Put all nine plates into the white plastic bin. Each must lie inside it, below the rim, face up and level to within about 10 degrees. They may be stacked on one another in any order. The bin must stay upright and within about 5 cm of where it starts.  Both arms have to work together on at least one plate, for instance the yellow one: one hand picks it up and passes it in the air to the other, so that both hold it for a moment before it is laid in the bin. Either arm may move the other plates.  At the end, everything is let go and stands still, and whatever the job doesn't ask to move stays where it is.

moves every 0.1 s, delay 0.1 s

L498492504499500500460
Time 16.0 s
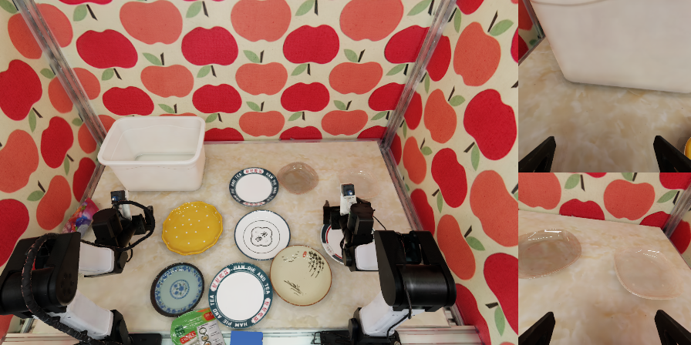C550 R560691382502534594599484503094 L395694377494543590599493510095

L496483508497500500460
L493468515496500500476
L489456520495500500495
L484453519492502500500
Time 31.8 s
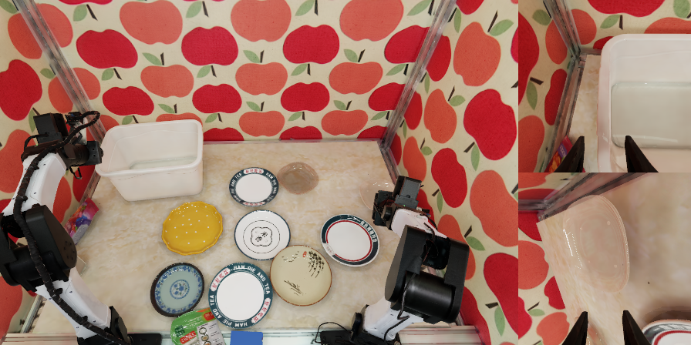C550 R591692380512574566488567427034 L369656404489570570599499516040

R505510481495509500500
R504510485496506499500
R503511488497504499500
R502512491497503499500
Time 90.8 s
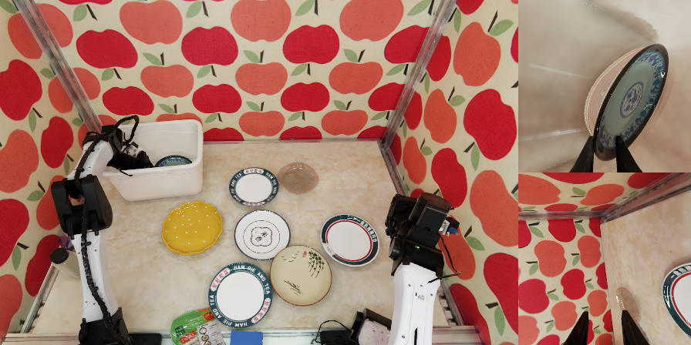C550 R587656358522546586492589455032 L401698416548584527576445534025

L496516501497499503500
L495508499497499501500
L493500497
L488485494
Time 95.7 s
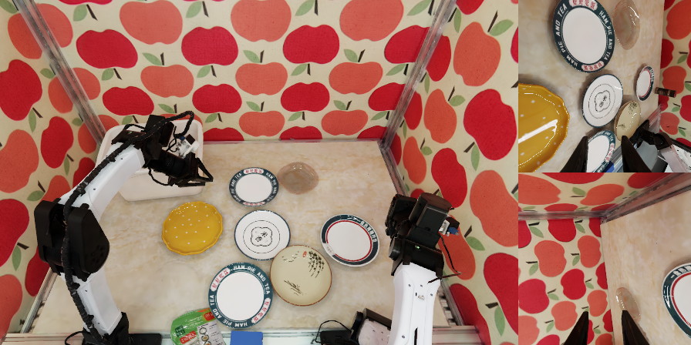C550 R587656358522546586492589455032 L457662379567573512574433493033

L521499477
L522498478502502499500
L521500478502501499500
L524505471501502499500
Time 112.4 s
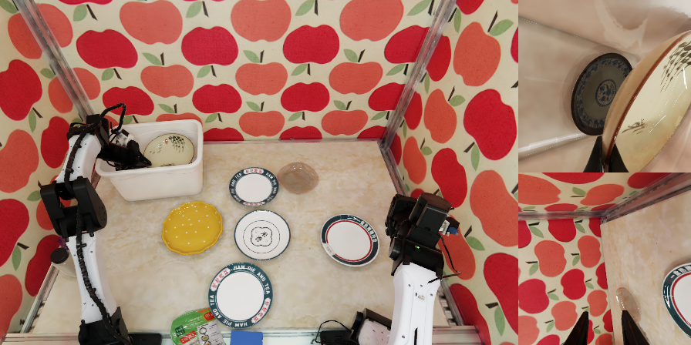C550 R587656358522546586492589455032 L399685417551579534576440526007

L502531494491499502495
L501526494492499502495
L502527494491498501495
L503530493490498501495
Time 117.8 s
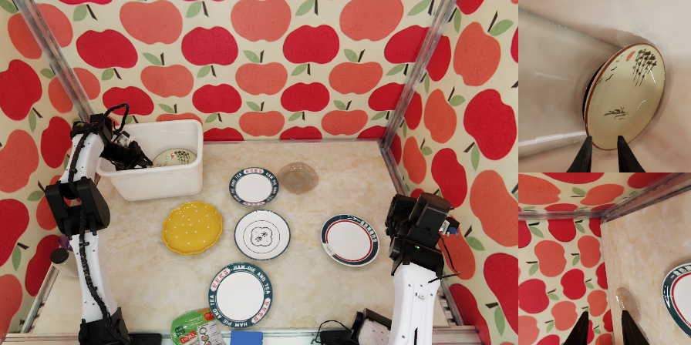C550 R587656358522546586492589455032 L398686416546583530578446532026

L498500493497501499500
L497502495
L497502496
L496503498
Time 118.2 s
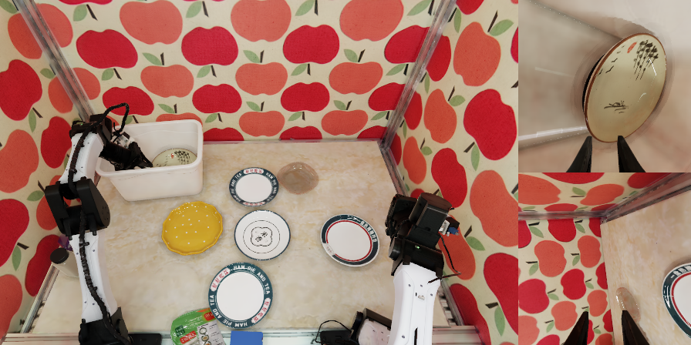C550 R587656358522546586492589455032 L398686415547584528578446532026

L497505499
L498505500
L500505500
L501503501
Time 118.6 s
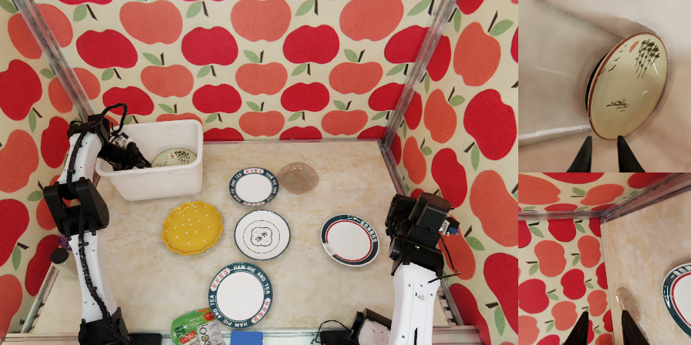C550 R587656358522546586492589455032 L397686414547584527577446533026

hold
hold
hold
hold
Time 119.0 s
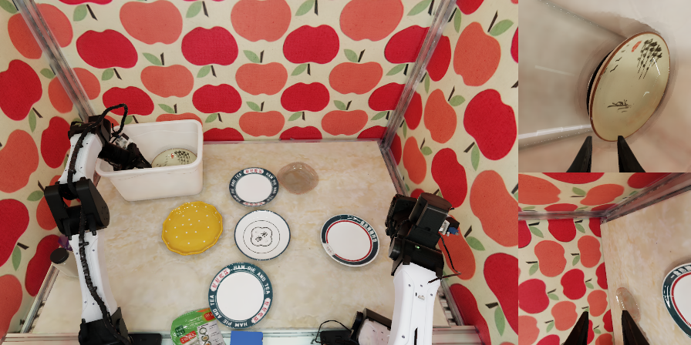C550 R587656358522546586492589455032 L397687414547584527577446533026

hold
L506491503503501499507
L512484505506501497507
L521472509510502495500
L529461512514503493500
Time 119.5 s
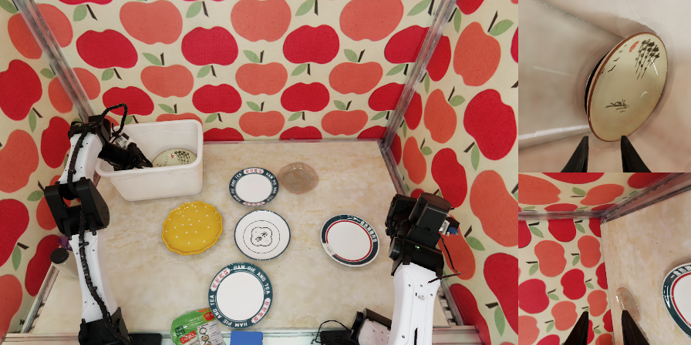C550 R587656358522546586492589455032 L398687415549583528577444532032

L542445514518505493500
L550432516522506492500
L555429510521506493500
L557432504519506494500
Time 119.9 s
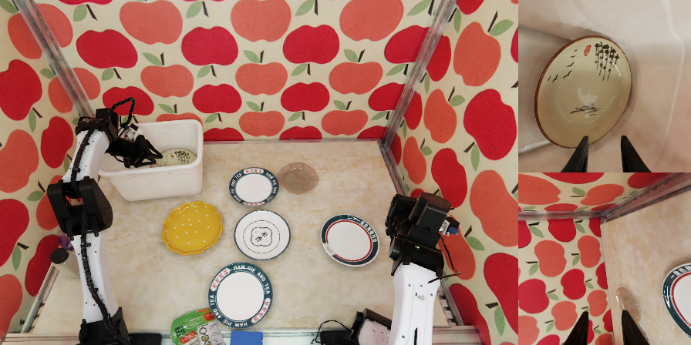C550 R587656358522546586492589455032 L410677419556575535574436519032

L550444495513504496500
L544453490510502497500
L538460486507501497500
L523470491505499498500
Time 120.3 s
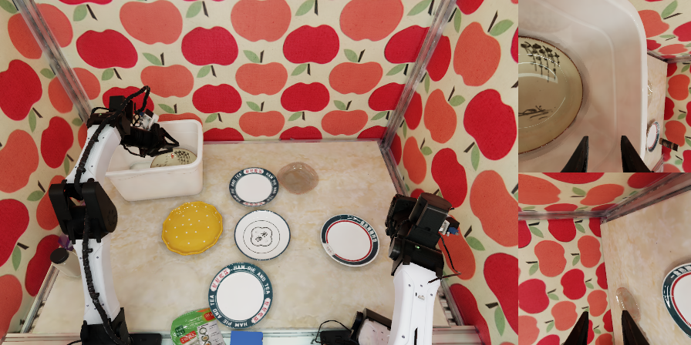C550 R587656358522546586492589455032 L426664417561569539573432507032

L523471489505498499500
L526473485504498499500
L531472479503498499500
L525471485505498500500
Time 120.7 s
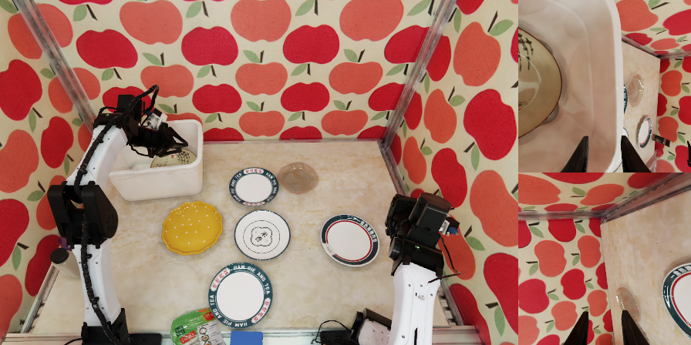C550 R587656358522546586492589455032 L437659412563568537571430507032

L524474485505497500500
L524479483504495500500
L528483478502495500500
L521482485503495501500
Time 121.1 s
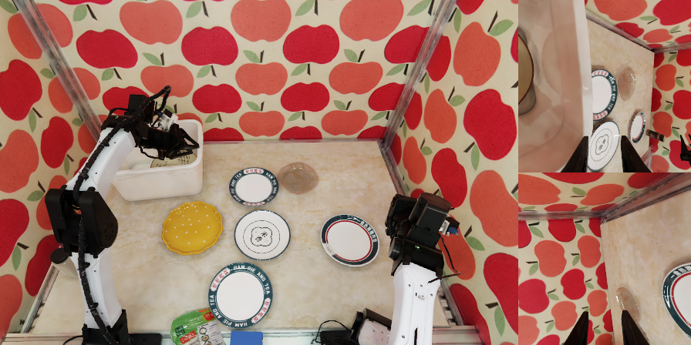C550 R587656358522546586492589455032 L445656407564567536570429507032

L523483486504496500500
L523488484504495500500
L527493478502495500500
L520490485504495500500
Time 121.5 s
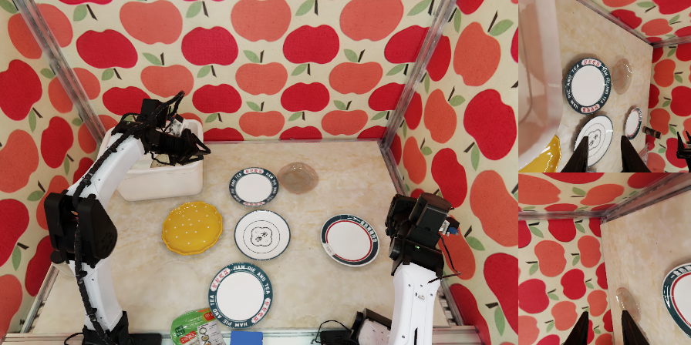C550 R587656358522546586492589455032 L456657399564569534570430509032

L522489486505495499500
L522492486505494499500
L526496481503494499500
L519492488504494499500
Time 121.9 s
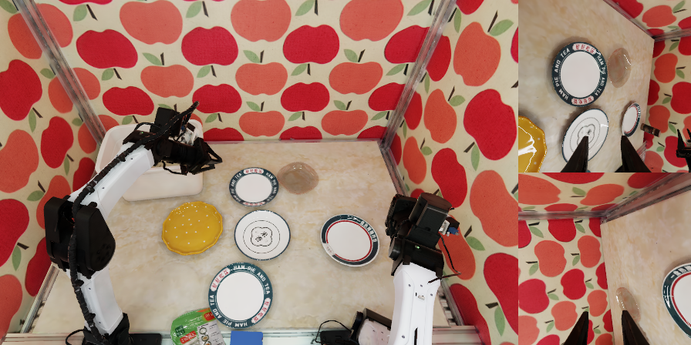C550 R587656358522546586492589455032 L464659393564569533570430510032

L521492488505494498500
L521494487505493498500
L525497482504493498500
L520493488505495498500
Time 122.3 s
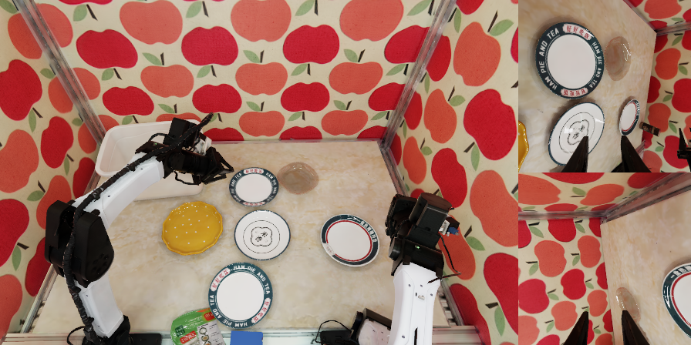C550 R587656358522546586492589455032 L473662387564570532570430513032

L520492488505494497500
L521494488505493497500
L525498483504493497500
L520494488504494497500
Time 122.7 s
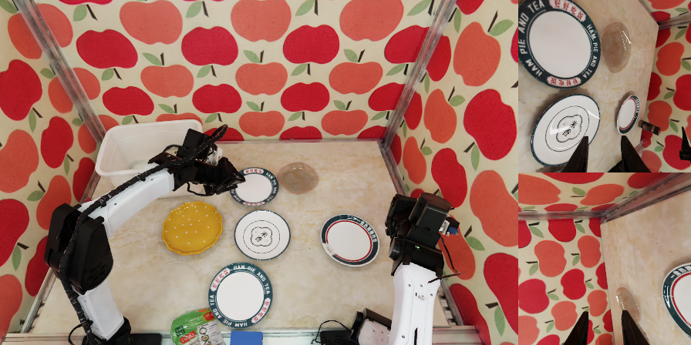C550 R587656358522546586492589455032 L481666380564570532570430514032

L520494488504494497500
L521495489504493496500
L525499485504493496500
L519495488504494497500
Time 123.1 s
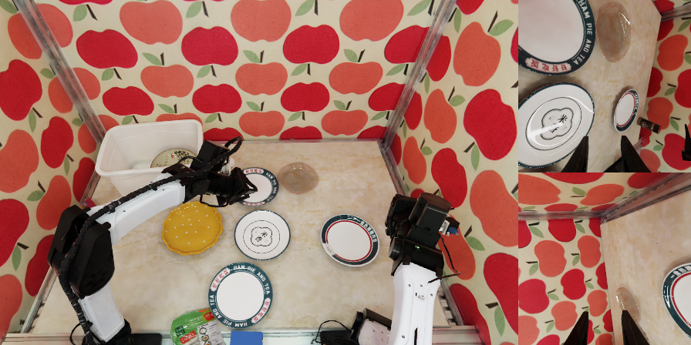C550 R587656358522546586492589455032 L490670374565570530569429516032

L520495488504494496500
L521496490504493496500
L525502485503492496500
L520499489503493497500
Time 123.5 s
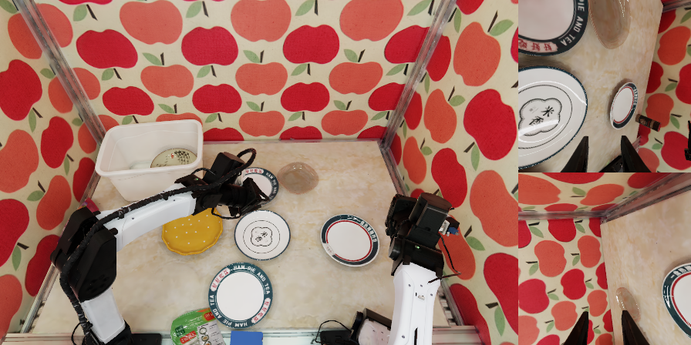C550 R587656358522546586492589455032 L498672367566569530568429517032

L521502489502493497500
L522506491502493497500
L526513487501492498500
L519514490501493498500
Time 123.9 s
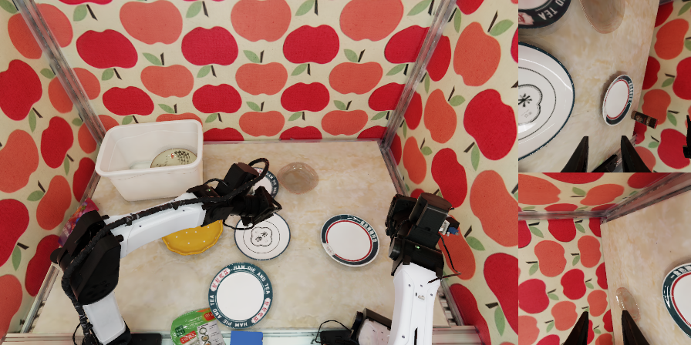C550 R587656358522546586492589455032 L507673361567568530566427518032

L520514489500493498500
L522512490500493498500
L528514488500492497500
L522509491501493497500
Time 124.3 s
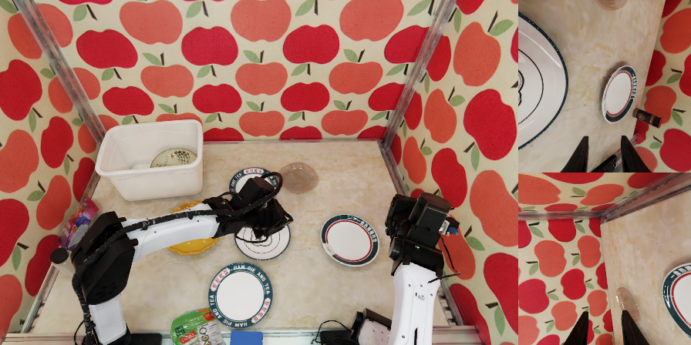C550 R587656358522546586492589455032 L515679355566569529566428521032

L524505492502493496500
L525503494502492495500
L529506492502492495500
L533510489501493495500
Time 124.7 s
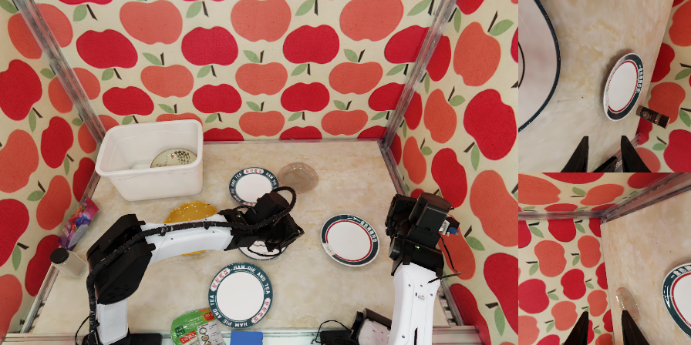C550 R587656358522546586492589455032 L523686348566570528566429524032

L532508490501493495500
L527504496501493495500
L521503503502492495500
L517503506502493495500
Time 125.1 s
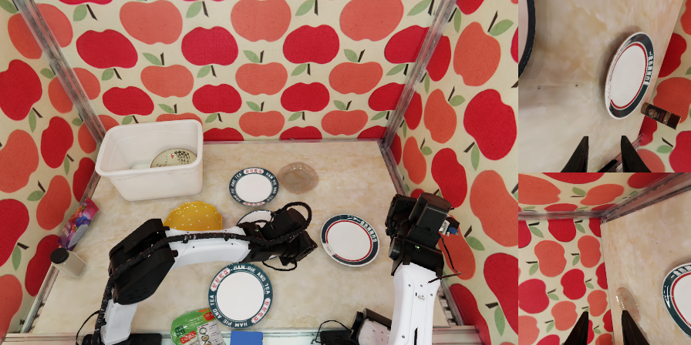C550 R587656358522546586492589455032 L532692342566571526565429527032

L514503507502493495500
L512503507502494495500
L510498507503495495500
L509495508503495495500
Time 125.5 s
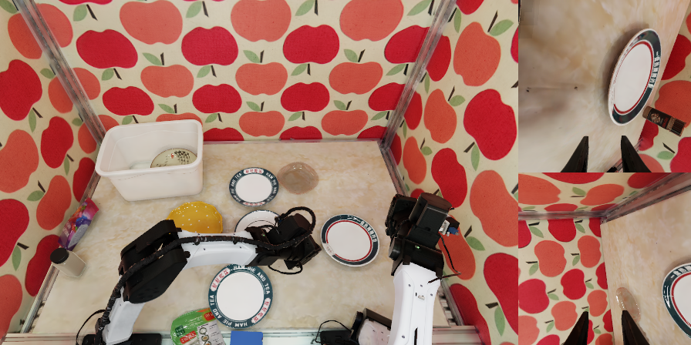C550 R587656358522546586492589455032 L535697342566571526564429530032

L509495508504495496500
L509496508504496496500
L508499508504496497500
L507500508503496497500
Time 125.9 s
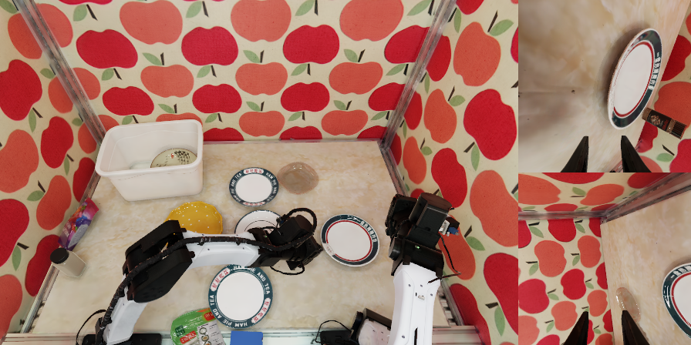C550 R587656358522546586492589455032 L536699342566570527563429530032

L506498507503496497500
L505494507504496496500
L504492507504496496500
L504491506504496497500
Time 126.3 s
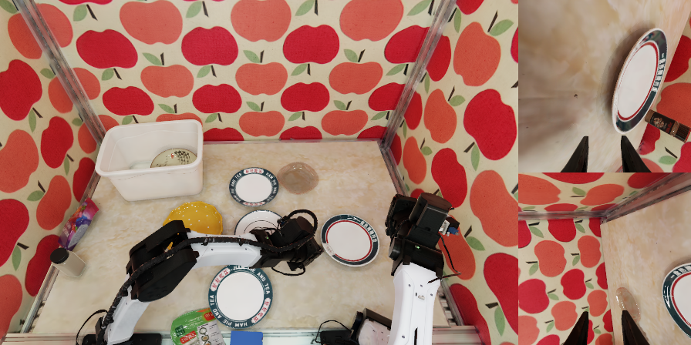C550 R587656358522546586492589455032 L537700343567570527563428530032

L503493506503496497500
L502493506503496498500
L502494505503497498500
L501495503502498498500
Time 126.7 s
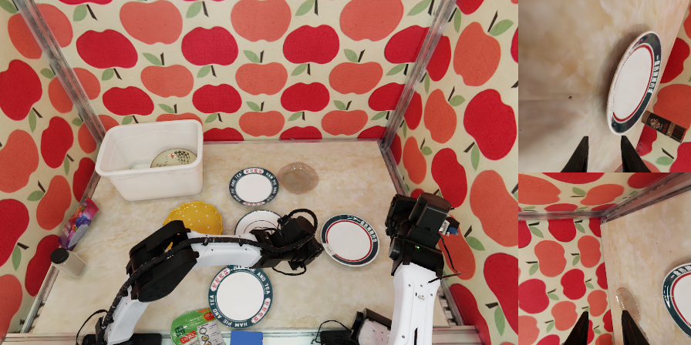C550 R587656358522546586492589455032 L538699344567568529561427530032

L501496502
L500498501
hold
hold
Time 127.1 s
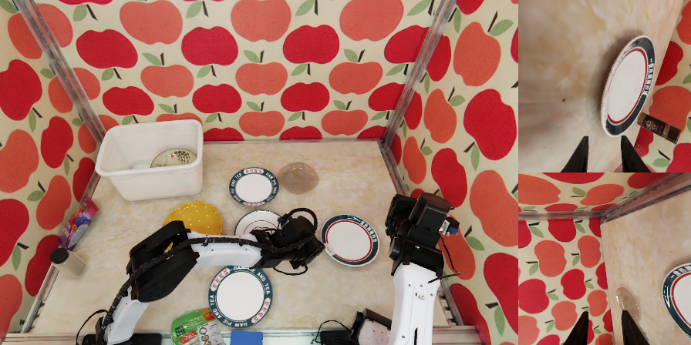C550 R587656358522546586492589455032 L538698344568567531560426530032

hold
L498501499
hold
L499501499
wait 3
L503503501
L506507502
L510510504
L514514506
L519516508
L522517509
